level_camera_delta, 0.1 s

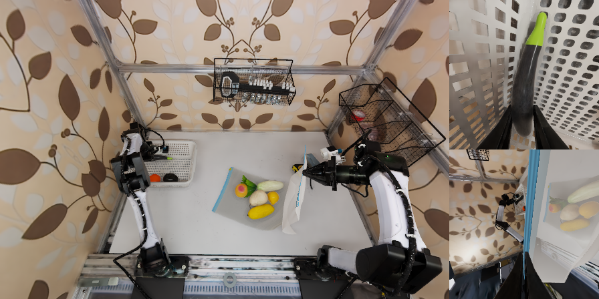R 277 565 358, -86 41 31, 38 91 -16, 3. L -403 854 641, -1 97 25, 14 25 -96, 30. Camera 889, 0 78 63, 100 0 0

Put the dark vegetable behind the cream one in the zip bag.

R500500500500500500497 L502468490499499500496
